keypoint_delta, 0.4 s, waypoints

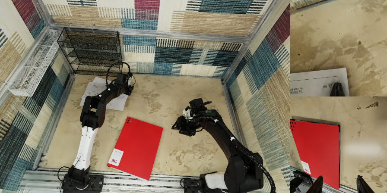R 193 833 363, -47 87 13, 83 49 -26, 47. L -92 952 722, 28 76 59, 91 -1 -42, 0. Camera 967, 2 82 57, 100 -3 0

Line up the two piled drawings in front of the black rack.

R500500501496497500504501498 L483500493494506496494505496
